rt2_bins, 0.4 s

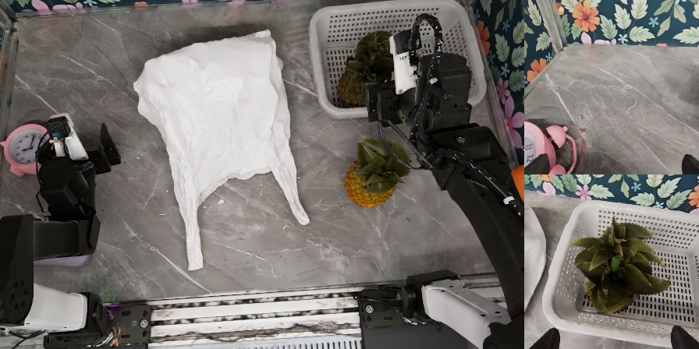R 375 -266 225, 79 7 -61, 16 -98 8, 81. L 373 336 99, 94 17 -29, 17 -98 -5, 95. Camera -1 -17 894, 31 -1 -95, -6 -100 -1

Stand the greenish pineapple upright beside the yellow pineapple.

0 128 128 129 128 127 128 41 128 128 128 128 128 128 0
